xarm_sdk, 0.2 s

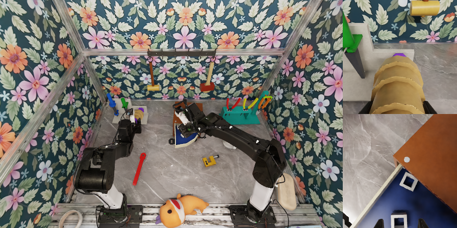R 369 7 173, 45 35 -82, 62 -79 0, 33. L 459 285 137, 95 -4 -32, -4 -100 0, 49. Camera -119 66 889, 64 1 -77, 0 -100 -1
right.set_servo_cartesian([369.3, 6.9, 173.0, 180.0, -34.6, 38.1])
right.set_gripper_position(299)
left.set_servo_cartesian([458.8, 284.6, 137.4, -179.9, -71.5, -2.7])
left.set_gripper_position(450)

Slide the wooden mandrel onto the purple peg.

right.set_servo_cartesian([369.1, 6.9, 172.8, 180.0, -34.6, 38.2])
left.set_servo_cartesian([465.3, 283.7, 134.2, -179.6, -71.4, -3.0])
left.set_gripper_position(62)
